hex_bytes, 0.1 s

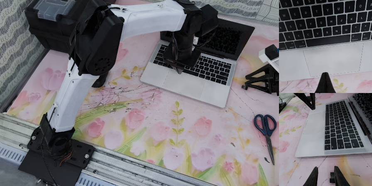R 343 647 440, -85 48 23, 36 21 91, 30. L 116 634 477, 6 100 3, 87 -4 -49, 0. Camera 699, -3 85 52, 100 3 0

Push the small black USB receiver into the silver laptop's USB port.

7D57D98037F87F07FFAB881082582B800800800FFF
